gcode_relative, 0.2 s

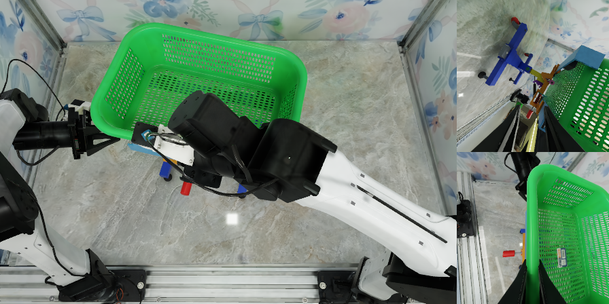R 220 81 338, 40 54 -74, 92 -24 32, 15. L 327 273 193, 22 -93 -31, 42 -19 89, 38. Camera -2 0 844, 39 1 -92, 0 -100 -1

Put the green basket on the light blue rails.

T1 G91 G1 X-0.9 Y0.6 Z-5.4 A0.0 B-0.3 C0.0 S0.0
T2 G91 G1 X0.0 Y0.0 Z0.0 A0.0 B0.0 C0.0 S37.7
